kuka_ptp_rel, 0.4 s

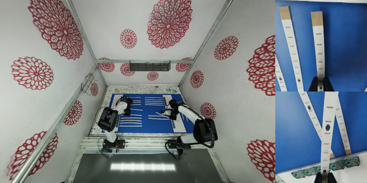R joints 8 87 56 -63 0 -58, 229 -273 64, -5 -2 -100, 92 -40 -4, 8. L joints -20 103 63 -51 0 -112, 286 199 25, 1 0 -100, 100 3 1, 8. Camera -94 83 881, 65 0 -76, 0 -100 0

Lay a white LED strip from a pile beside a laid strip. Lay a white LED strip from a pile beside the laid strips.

R: PTP_REL {A1 16.08, A2 2.10, A3 -2.13, A4 4.22, A5 -0.08, A6 -0.54}
R: GRIP(3.7)
L: PTP_REL {A1 0.10, A2 -0.07, A3 -0.29, A4 0.21, A5 0.00, A6 0.15}
L: GRIP(3.1)
